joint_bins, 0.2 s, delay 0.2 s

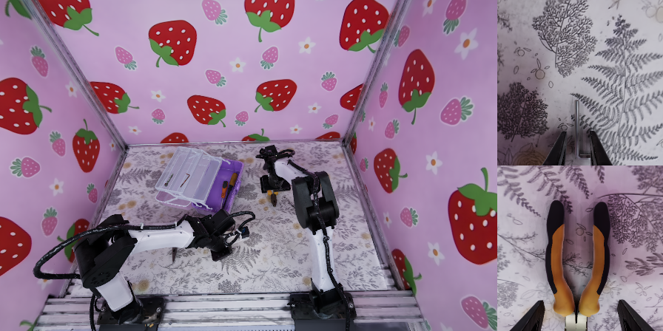R joints 17 124 92 -47 2 11, 438 -188 32, 19 1 -98, 8 -100 0, 71. L joints -55 102 54 -23 6 18, 192 0 17, 9 -32 -94, -96 -29 0, 22. Camera -121 -100 900, 63 2 -78, -2 -100 -3

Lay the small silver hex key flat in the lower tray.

119 112 107 143 121 109 197 128 128 128 128 128 128 64
